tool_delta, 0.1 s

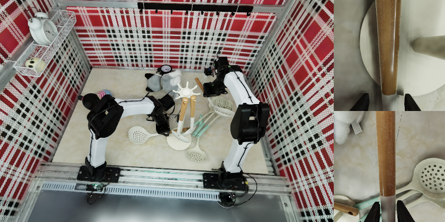R 222 721 593, -21 94 28, 95 13 27, 20. L 5 863 444, 30 94 -13, 7 -16 -98, 46. Camera 885, 1 83 56, 100 -1 0

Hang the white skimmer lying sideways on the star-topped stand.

R500500500500500500480 L499504508499499498499
